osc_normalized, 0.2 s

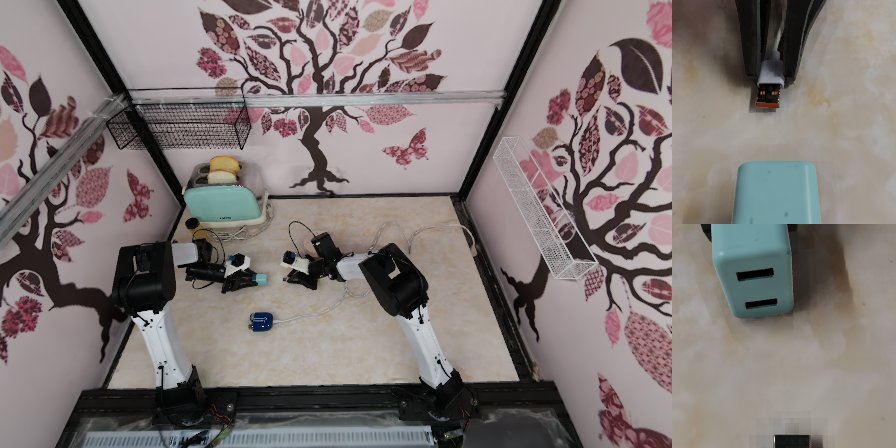R 364 96 13, 3 84 -54, 100 -6 -3, 12. L 354 215 27, 6 -87 -48, -100 -6 -2, 26. Camera -123 -56 869, 64 0 -77, -2 -100 -1

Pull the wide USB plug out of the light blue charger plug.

[-0.009, 0.030, 0.020, 0.025, -0.024, 0.014, 1.00, -0.004, -0.016, 0.005, -0.016, 0.008, 0.001, 1.00]
